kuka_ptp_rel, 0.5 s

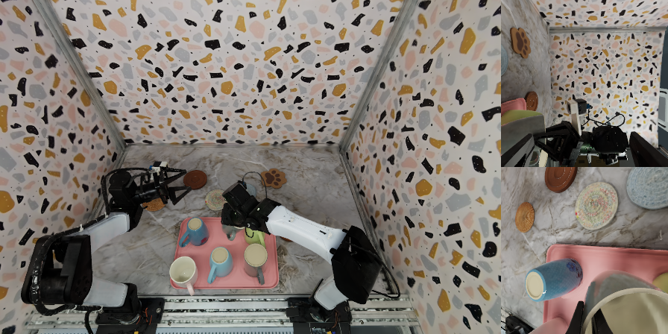R joints 50 88 65 -30 0 52, 263 2 147, 41 45 -80, 7 -88 -46, 9. L joints -1 83 38 44 67 -89, 337 146 252, 38 -93 1, -1 0 100, 91. Camera -137 -56 886, 65 -2 -76, -1 -100 2

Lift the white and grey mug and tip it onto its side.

R: PTP_REL {A1 -6.29, A2 -8.21, A3 -15.24, A4 21.14, A5 -9.76, A6 5.76}
R: GRIP(0.0)
L: GRIP(92.2)
